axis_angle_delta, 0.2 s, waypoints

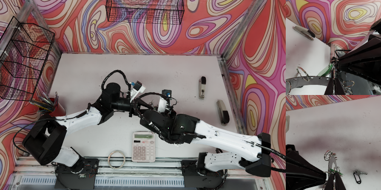R 207 -74 248, 79 12 -60, 1 -98 -18, 2. L 214 -42 225, -11 -99 -11, -77 2 64, 2. Camera -123 -5 932, 50 0 -87, 1 -100 1

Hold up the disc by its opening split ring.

right position: 0.0 0.0 0.0; rotation: 0.82 0.30 -0.49 0.2; gripper: 0.0
left position: 0.4 0.1 -0.6; rotation: 0.48 0.50 0.72 1.9; gripper: 0.0
